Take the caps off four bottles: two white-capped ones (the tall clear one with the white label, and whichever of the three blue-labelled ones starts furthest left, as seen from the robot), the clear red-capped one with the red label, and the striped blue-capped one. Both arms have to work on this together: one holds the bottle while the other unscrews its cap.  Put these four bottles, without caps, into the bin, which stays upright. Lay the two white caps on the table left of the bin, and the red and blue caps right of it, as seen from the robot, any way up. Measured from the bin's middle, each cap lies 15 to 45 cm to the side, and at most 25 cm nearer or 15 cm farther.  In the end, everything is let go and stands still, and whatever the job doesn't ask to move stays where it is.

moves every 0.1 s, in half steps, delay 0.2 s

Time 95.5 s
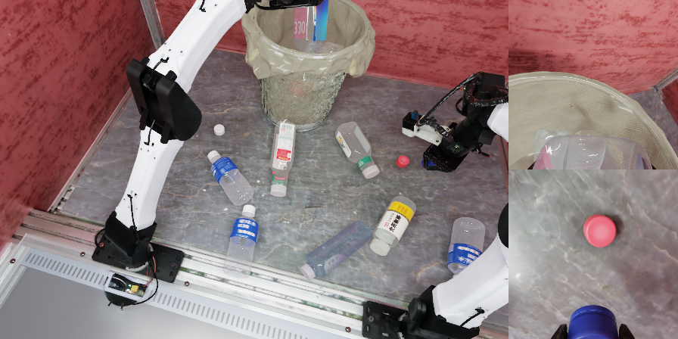C558 R613656349507598519569482570031 L536595423567548557574462445059

R495562472481498511490 L533592497507510533490
R492546477486498509490 L527570497505508526490
R491540474488498508490 L522556497505506521490
R492534475486498509490 L520550497504506518490
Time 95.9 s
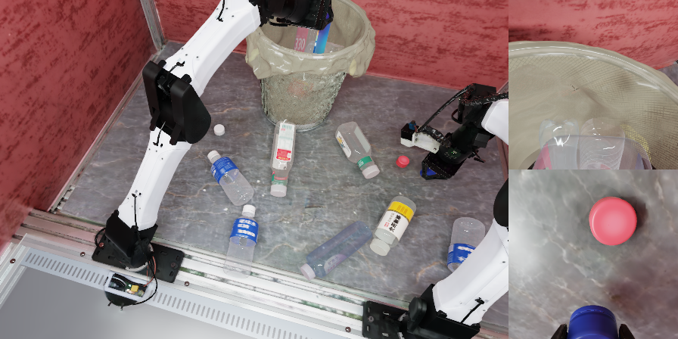C558 R615665347504599511569489572031 L540607423561556555576476440059

R491532474486500509490 L520548495504506518490
R491530474484500510490 L520546495503506514490
R490528470484500510490 L520550495501504515490
R489528468482500510490 L520552495498504513490
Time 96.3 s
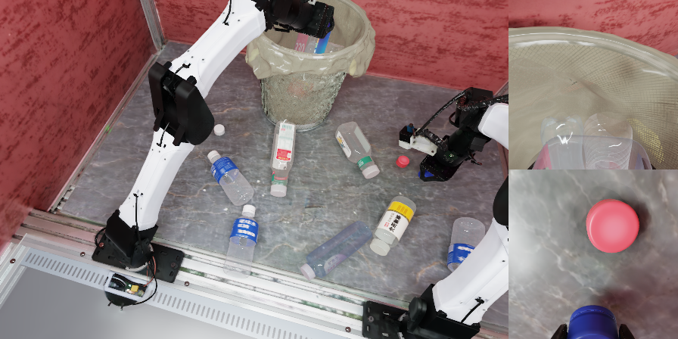C558 R615667348505599512569488572031 L541611422559559556576484437059

R489528468484500510490 L520544495499502511490
R489526468484500510490 L520544495499504511490
R489526468482500510490 L520542495499504511490
R489524468482500510490 L518540496499502509490
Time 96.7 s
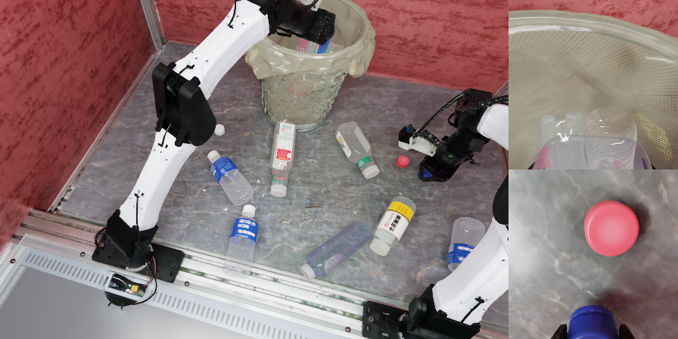C558 R615668348505599512569488572031 L542614422557561555576488436059

R490522470484500510490 L516538497498502507490
R490520470484500510490 L513528495498502505490
R490520470484500510490 L513524495
R490518470484500510490 L513518495
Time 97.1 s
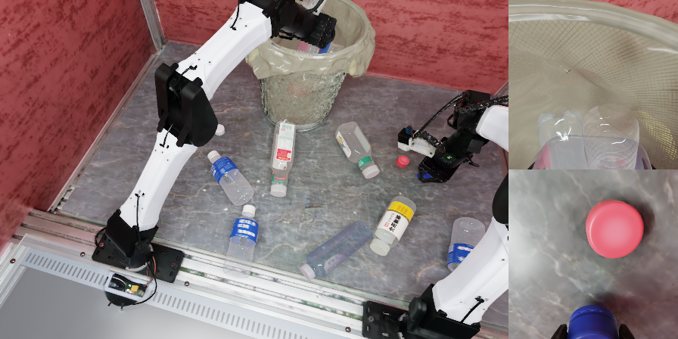C558 R615669348504599512569488572031 L543617422556562555575490435059

R491512474487500506490 L513518495
R494504483491500505520 L512518498499500503525
R497500491496500501520 L508516499499500503525
R498500494498500501515 L505510502499500503521
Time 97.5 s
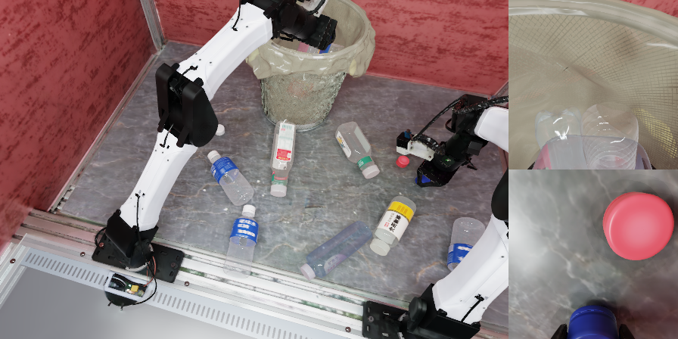C558 R614671346501600507569494572033 L543618421556563555575490435060

hold
L496490501
L492494496
L494498496
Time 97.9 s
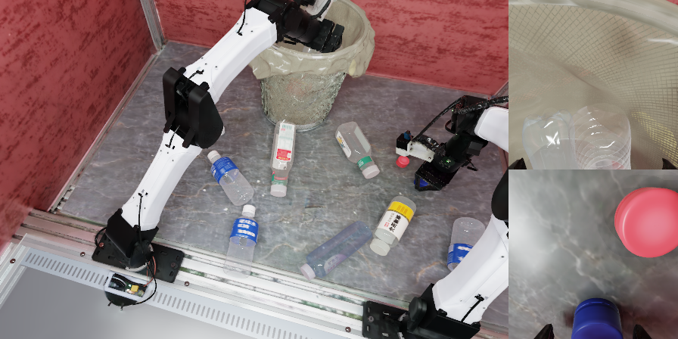C558 R614672345500600505569496572049 L545620422555563554575491435083

L495496498
L495494498
L497492499
L497492499
